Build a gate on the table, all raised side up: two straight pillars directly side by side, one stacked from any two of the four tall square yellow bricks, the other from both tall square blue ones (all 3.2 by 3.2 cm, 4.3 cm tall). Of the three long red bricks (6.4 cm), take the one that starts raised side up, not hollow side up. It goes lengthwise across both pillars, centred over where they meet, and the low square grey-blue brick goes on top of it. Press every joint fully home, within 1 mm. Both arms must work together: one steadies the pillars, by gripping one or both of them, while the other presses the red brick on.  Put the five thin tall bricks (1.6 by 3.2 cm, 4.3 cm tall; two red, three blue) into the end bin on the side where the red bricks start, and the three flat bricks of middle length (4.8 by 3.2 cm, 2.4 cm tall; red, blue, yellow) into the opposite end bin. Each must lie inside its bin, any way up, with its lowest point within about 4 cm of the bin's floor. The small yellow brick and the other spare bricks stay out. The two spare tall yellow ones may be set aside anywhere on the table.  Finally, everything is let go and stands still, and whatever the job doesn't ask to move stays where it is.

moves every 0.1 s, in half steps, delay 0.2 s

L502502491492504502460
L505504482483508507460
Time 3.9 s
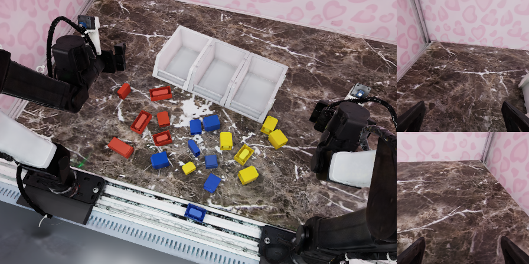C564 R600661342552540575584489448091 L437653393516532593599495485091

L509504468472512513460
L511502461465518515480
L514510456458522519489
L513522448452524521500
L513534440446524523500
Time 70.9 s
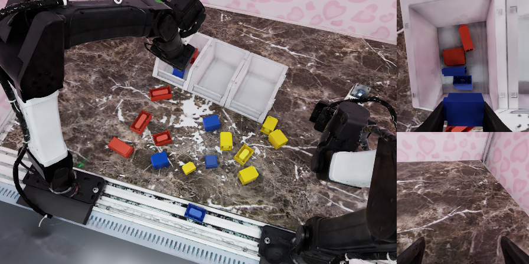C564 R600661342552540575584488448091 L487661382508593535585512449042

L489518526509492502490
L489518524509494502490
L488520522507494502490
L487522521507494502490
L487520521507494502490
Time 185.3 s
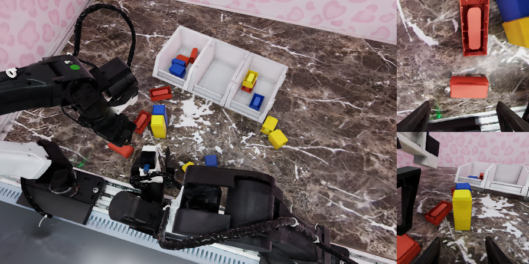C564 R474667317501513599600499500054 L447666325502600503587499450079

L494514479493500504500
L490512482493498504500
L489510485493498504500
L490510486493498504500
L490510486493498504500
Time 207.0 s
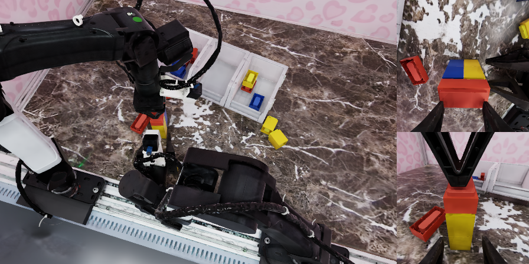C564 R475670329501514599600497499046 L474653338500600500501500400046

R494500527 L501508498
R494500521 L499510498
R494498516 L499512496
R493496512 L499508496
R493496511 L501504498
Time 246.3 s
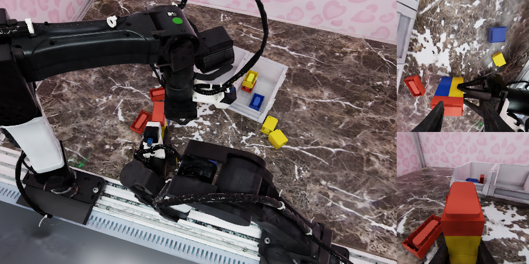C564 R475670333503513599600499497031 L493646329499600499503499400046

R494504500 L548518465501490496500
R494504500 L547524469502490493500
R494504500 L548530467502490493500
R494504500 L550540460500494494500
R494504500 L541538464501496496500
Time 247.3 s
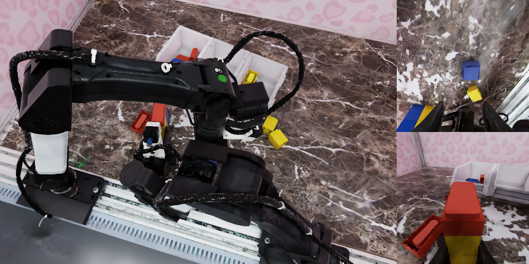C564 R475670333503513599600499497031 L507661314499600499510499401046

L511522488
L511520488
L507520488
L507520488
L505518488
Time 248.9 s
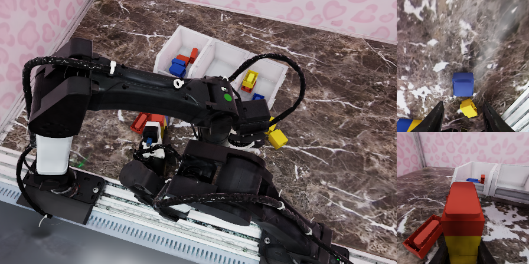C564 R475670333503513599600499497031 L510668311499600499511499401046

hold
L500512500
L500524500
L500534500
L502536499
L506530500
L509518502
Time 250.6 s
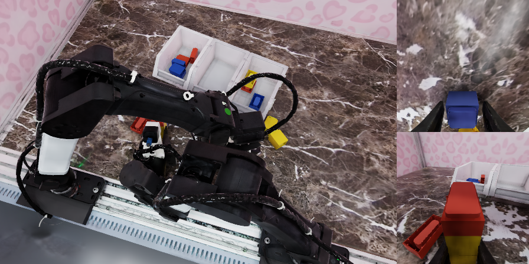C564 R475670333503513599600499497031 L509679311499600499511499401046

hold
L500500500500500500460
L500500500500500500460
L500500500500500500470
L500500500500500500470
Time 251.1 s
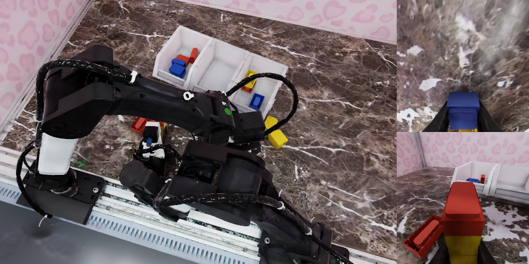C564 R475670333503513599600499497031 L510679311499600499511499401031

L500500500500500500470
L500486500
L500470500
L497448505500494500490
L497424509499490498490
L490410524499476496490
L481400535499464496490
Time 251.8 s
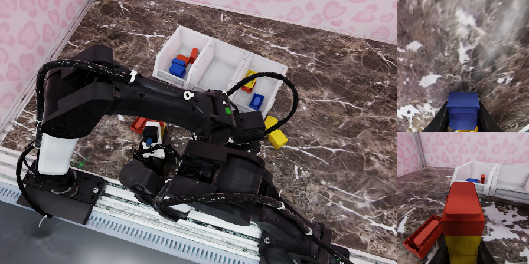C564 R475670333503513599600499497031 L509678311497600499512499401031

L472404546499454498490
L467410550500448500490
L462422547501446502490
L459426544501446502490
L458428542501446502490
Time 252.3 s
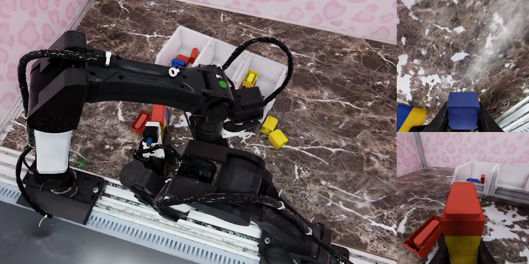C564 R475670333503513599600499497031 L505666317496600498533500406031

L458428542500444500490
L458432540500444500490
L455436537500444500490
L454440535501444502490
L454444533502444501490
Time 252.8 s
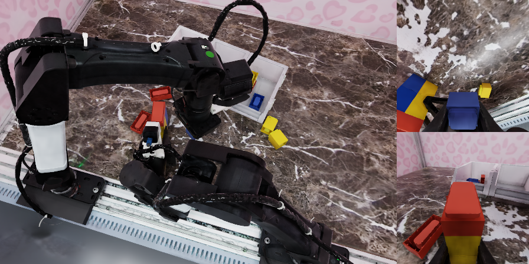C564 R475670333503513599600499497031 L498659325493600497562502422031

L453446531502444501490
L450450530502444501490
L448454528502444501490
L445460527501444502490
L442468522501444504490
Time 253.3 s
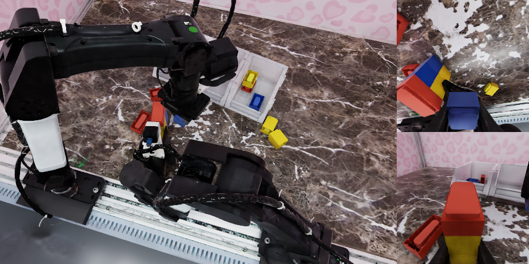C564 R475670334503513599600499497031 L490653332491600495585505447031

L441474518500444506490
L454478508499460504490
L458482506499464504490
L459486504499466504490
L458488506499466504490
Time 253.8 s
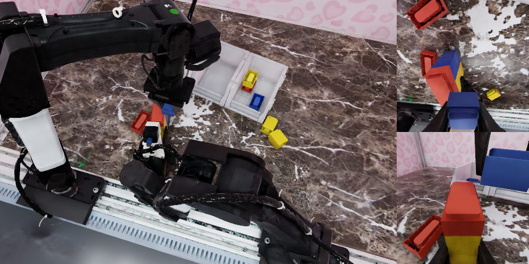C564 R475670334503513599600499497031 L483651337491599493597507475031

L466486504499474502490
L473488500497482505490
L478492496496486507490
L478496496493488511490
L476502497491486513490
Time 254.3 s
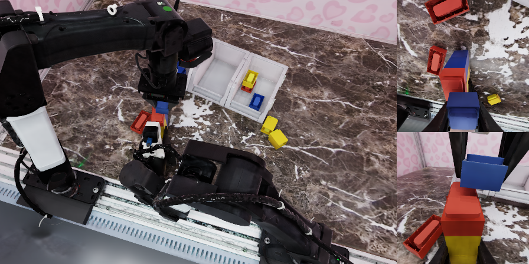C564 R475670334503513599600499497031 L479652339489599492599510490031

L475506499489486514490
L481502499493490511490
L485494498494494506490
L487490498495496506490
L487490498495496506490
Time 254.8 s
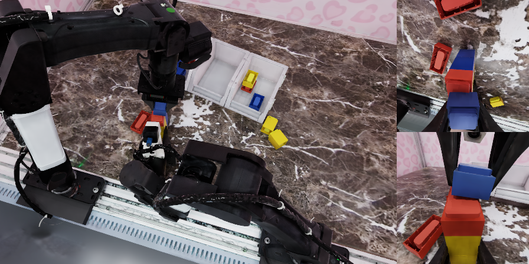C564 R475670334503513599600499497031 L477654339485598488599515495031

L487490498495496506490
L487490498495496506490
L489492499
L494494500
L498496499
hold
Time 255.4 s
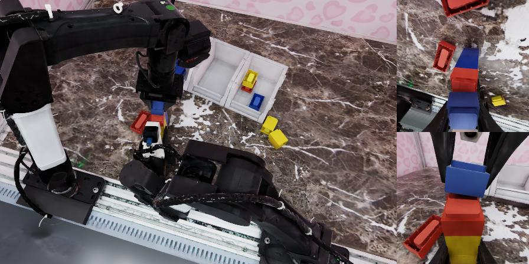C564 R475670334503513599600499497031 L475653338483598486598517496031

hold
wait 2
L505504503
L505508503498502499490
L506512505
L506514505
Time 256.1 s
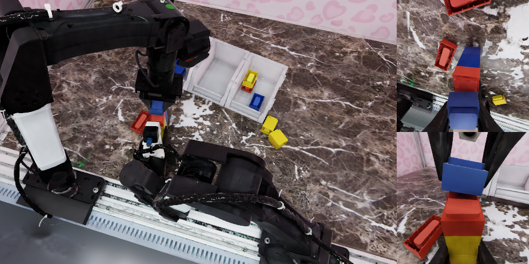C564 R475670334503513599600499497031 L475653338482597485598517496031

L506510505
L506508505
L498508499498504501490
L492506494497504503490
L486504488495502506490
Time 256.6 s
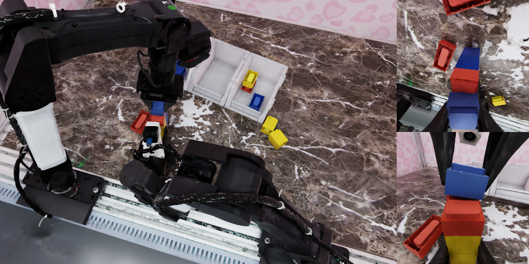C564 R475670334503513599600499497031 L475654338482597484598518497031

L480504483492502509490
L475504478491502511490
L469504474489502512490
L470504476489502512490
L472502475489504512490
L480504483494504508490
L488508489495504506490
L494510494497502503490
L496510495498502501490
L496510495
L496510495
L496512495504504493490
L494514494510504484490
L494516494515504479490
L494516494516502478490
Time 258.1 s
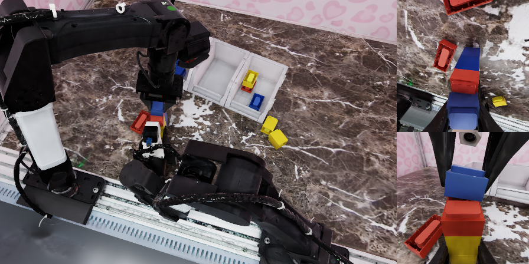C564 R475670334502513599600499498031 L475654338483597485599516497031

L494514494513502481490
L494514494512502484490
L494518494508504491490
L494522494504504499490
L492522494
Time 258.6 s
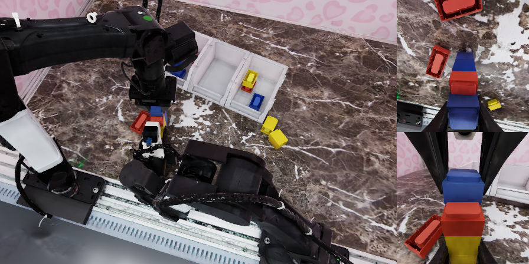C564 R475670334502513599600499498031 L475655338499600496600501498031

L493520496
L493520496
L492520494
L493520496
L493520496
L491520497
L491520497
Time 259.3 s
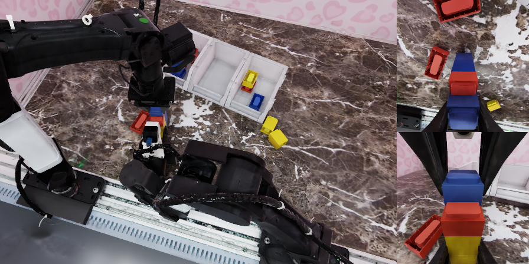C564 R475670334502513599600499498031 L475655338499600496600501498031

L491520497
L493520496
L491520497
L491520497
L491520497
L492520494
L492520494
R502502499499500498524 L491520497499502504531
R502502499499500498524 L491520497499502504531
R502496501501500502516 L491518497499502504527
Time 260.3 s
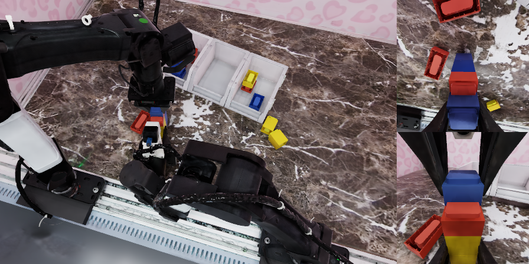C564 R474671333501514599600498499038 L475656338500600497600500498034

R495468506507504515500 L503502503
R494466506507504515500 L509490508505502496500
R494466506506504513500 L506490506
R493464492508504512500 L509476508505502494500
R492462480508504514500 L515462508507500489500
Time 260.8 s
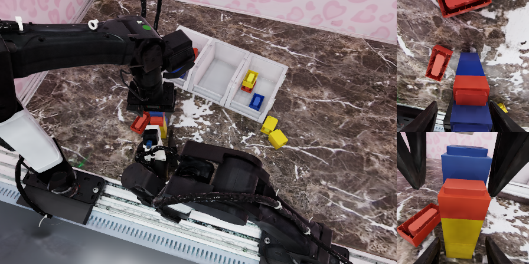C564 R475675333501517599600493500054 L473659337496600495600504498061

R492458461507504515500 L515442508507500489500
R493458442506504513500 L507426504506500492500
R498462432505504511500 L492422494
R504470430504506507500 L476428482
R512474444503508503500 L460442470
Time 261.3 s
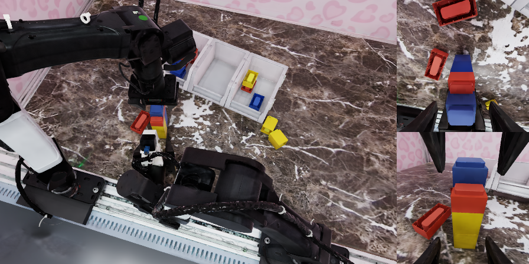C564 R473671327499515599600497502054 L476653339501600498600499498061

R516472457503510503500 L457454467
R518470469505510503500 L460462470
R518476482504510501500 L470476478
R517462487504508501500 L465476473
R514442492504508499500 L454474466
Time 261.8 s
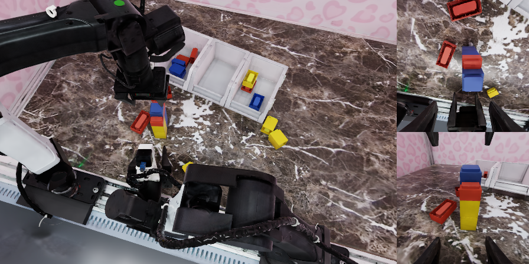C564 R472667318498515599600499502054 L471643336502600499600498498061

R513444494504508501500 L460478470
R511458495505506503500 L470484476
R509480495504506501500 L483496486
R509490495504506499500 L488502489
R507490496504506499500 L491502490
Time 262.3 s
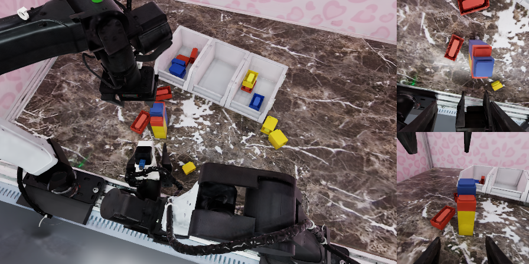C564 R473661317500515599600499500054 L466639333503600500600497498061

R506488494504506501500 L491502492
R505488494 L493500492
R501488498 L496500495
R500488500 L497498497
R499490502
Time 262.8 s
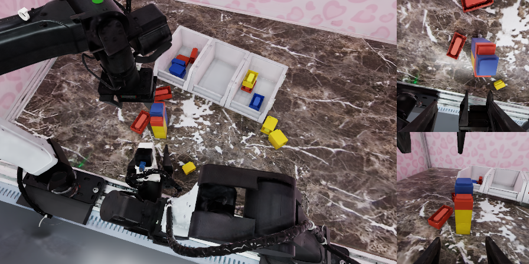C564 R474661316502514599600498499054 L465639332501600499600499498061

R498494501
hold
hold
hold
hold
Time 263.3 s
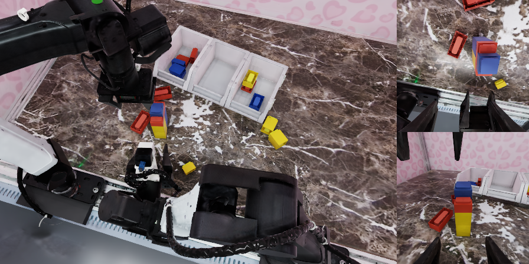C564 R474660316502513599600499498054 L465639331500600498600500497061

hold
hold
hold
hold
hold
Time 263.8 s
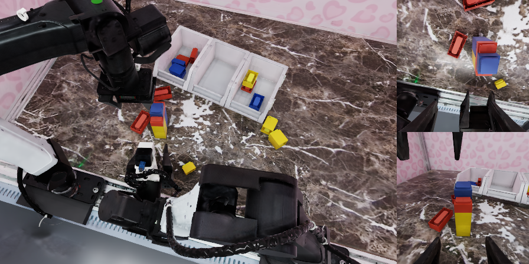C564 R474660316503513599600499498054 L465639331501600498600499497061

hold
hold
hold
hold
hold
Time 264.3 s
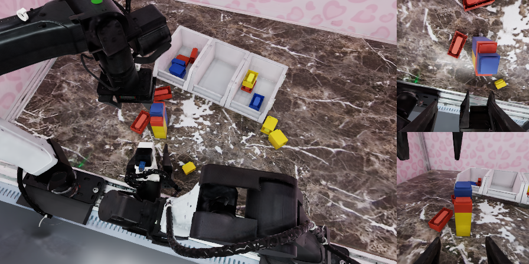C564 R474660316503513599600499498054 L465639331501600498600499497061

done
